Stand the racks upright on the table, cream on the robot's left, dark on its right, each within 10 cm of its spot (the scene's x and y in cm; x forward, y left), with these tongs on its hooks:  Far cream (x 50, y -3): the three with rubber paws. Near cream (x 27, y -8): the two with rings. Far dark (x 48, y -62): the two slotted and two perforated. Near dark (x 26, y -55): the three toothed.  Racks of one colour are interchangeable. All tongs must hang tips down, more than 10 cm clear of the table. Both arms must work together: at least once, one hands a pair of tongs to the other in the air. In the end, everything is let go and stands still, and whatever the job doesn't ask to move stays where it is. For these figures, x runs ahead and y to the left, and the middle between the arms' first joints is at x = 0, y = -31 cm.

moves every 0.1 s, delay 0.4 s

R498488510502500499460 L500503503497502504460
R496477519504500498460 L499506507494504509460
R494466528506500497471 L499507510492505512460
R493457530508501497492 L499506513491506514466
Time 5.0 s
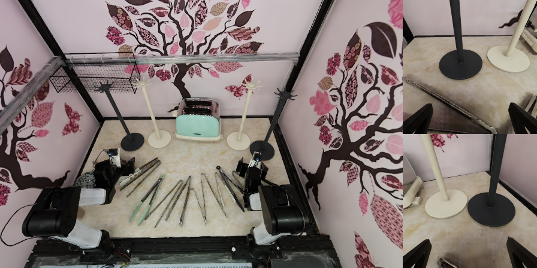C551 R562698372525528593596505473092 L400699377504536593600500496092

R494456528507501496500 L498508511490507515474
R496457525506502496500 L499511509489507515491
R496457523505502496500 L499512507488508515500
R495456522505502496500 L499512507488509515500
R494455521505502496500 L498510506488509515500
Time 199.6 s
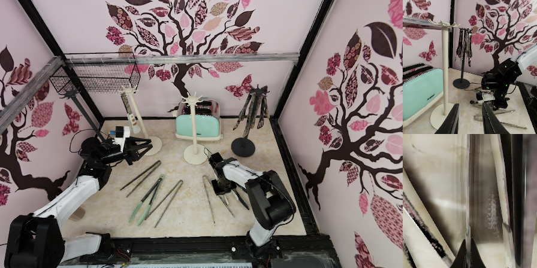C551 R524719339501600500596499528005 L452642356595497531531489406028

R483460506508499512496 L524498459497515499500
R475465510510499516496 L529498464497513499500
R479474509509499514496 L521498477497508500500
R474474512511498517496 L509497488498503500500
R469473516513498520496 L499497499
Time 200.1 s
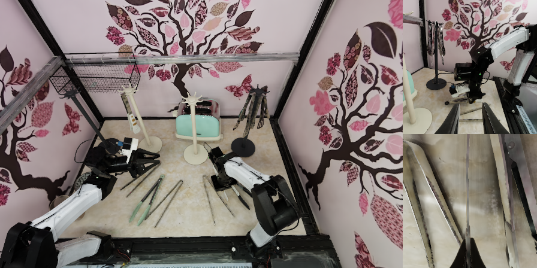C551 R523709340498600502596501528005 L461644340599497511510486402028

R463471517516496524496 L498497501498498500500
R461471516516495526496 L498497500
R460471515516494527496 L498497500
R459470516516494528496 L498497500
R458466515517492529496 L498498500
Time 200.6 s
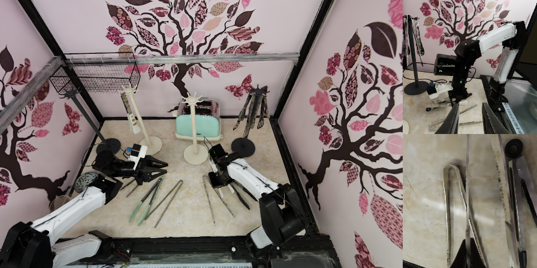C551 R515702342482598511594514531005 L469644332600497499498485401028

R458463514518491529496
R459458513519490529496
R460455512519489529496
R462453510520488528496
R464451508520487528496
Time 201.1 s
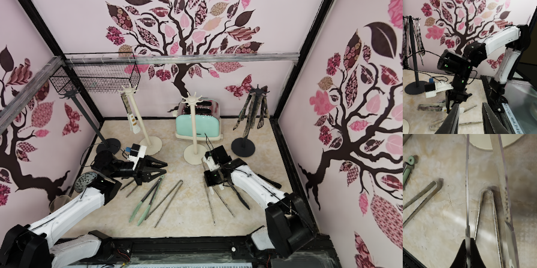C551 R504697345455587521586535539005 L468644332600497500499484401028

R466449504521486528496
R468447502522486528496
R471445498523485527496
R472443496524484526496
R475440494525484526496
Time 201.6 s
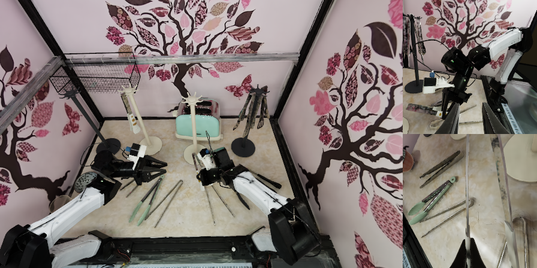C551 R493690346431568526569549553005 L468644332600497500500483401028

R478440491526484525496
R482440487527483524496
R484439485527483523496
R487440482528483523496
R489441479529483522496
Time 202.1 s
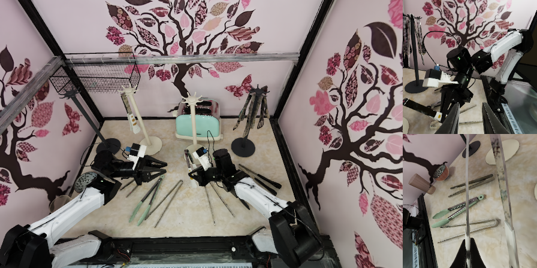C551 R485681345413544524547554570005 L468644332600497500500483401028

R492445476528484520496
R494448477527485518496
R496452478524487516496
R498461484519491512496
R497467486516493510496
